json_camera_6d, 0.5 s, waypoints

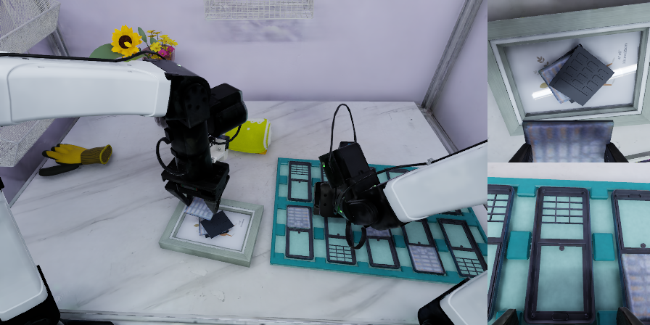R 212 78 679, 13 4 99, 99 3 -13, 69. L -80 77 586, 3 74 68, 94 22 -28, 51. Camera 558, -2 -73 -68
{"right": {"position": [0.212, 0.078, 0.679], "rotation": [0.039, -0.999, 0.032, 0.991, 0.034, -0.131], "gripper": 0.069}, "left": {"position": [-0.080, 0.077, 0.586], "rotation": [0.352, -0.641, 0.682, 0.935, 0.218, -0.278], "gripper": 0.051}}

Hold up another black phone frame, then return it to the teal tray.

{"right": {"position": [0.205, 0.061, 0.679], "rotation": [0.062, -0.992, -0.109, 0.990, 0.075, -0.120], "gripper": 0.070}, "left": {"position": [-0.080, 0.077, 0.586], "rotation": [0.352, -0.641, 0.682, 0.935, 0.218, -0.278], "gripper": 0.048}}
